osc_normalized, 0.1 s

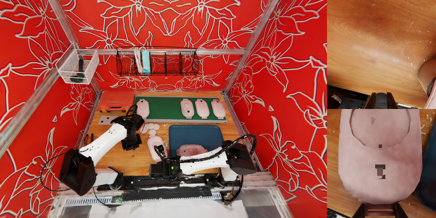R 89 38 61, 49 18 -85, 35 -94 0, 37. L 168 211 103, -2 1 -100, 35 -94 -1, 16. Camera -150 61 856, 63 -4 -78, -3 -100 2

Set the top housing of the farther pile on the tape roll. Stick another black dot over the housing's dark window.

[0.000, 0.000, 0.000, 0.000, 0.000, 0.000, 0.47, -0.002, 0.000, 0.002, 0.000, 0.000, 0.000, 0.75]
